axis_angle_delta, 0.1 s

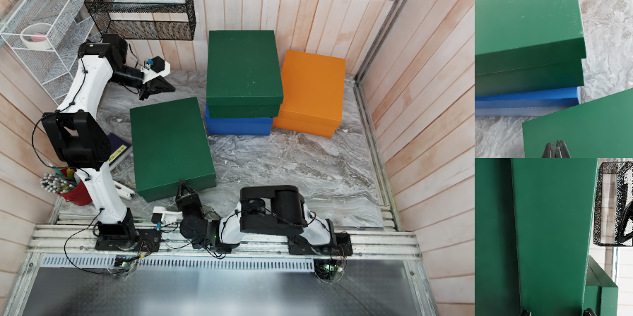R 147 131 101, 92 40 -5, 5 3 100, 36. L 420 178 247, 16 -83 -53, -97 -5 -22, 0. Camera -174 -43 860, 49 1 -87, 2 -100 0

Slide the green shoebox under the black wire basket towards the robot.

right position: -1.4 -0.7 -0.2; rotation: -0.76 -0.30 0.58 1.3; gripper: 2.5
left position: 0.0 0.0 0.0; rotation: 0.97 0.01 0.24 0.1
